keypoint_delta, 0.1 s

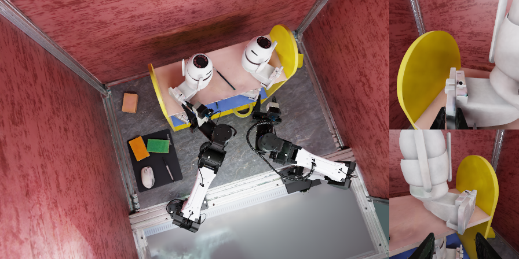R 260 873 244, 11 0 99, 99 -3 -11, 45. L -34 865 218, -70 4 72, 71 10 69, 10. Camera 1328, 0 99 15, 100 0 0

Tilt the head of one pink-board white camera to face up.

R500499500504500500495500501 L498488496496493496509497509
